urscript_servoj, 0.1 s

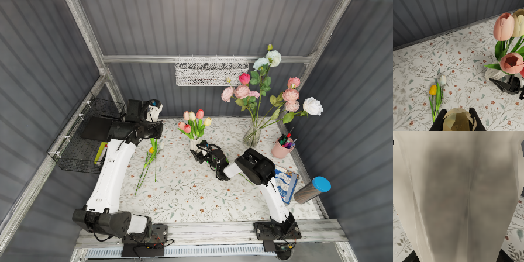R joints 39 133 60 68 -4 -1, 429 66 76, 72 69 -10, 69 -72 0, 61. L joints -9 81 99 -62 4 9, 363 236 346, 68 -19 -71, -32 -94 -6, 22. Camera -110 74 887, 64 -1 -77, -2 -100 0
servoj([0.6739, 2.3203, 1.0387, 1.1869, -0.0779, -0.0137]) # right
rq_move(86) # right
servoj([-0.1600, 1.4192, 1.7255, -1.0898, 0.0755, 0.1626]) # left
rq_move(193) # left

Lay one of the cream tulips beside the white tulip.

servoj([0.6712, 2.3166, 1.0361, 1.1909, -0.0764, -0.0150]) # right
rq_move(99) # right
servoj([-0.0609, 1.6724, 1.8323, -1.2160, 0.1399, 0.2611]) # left
rq_move(208) # left
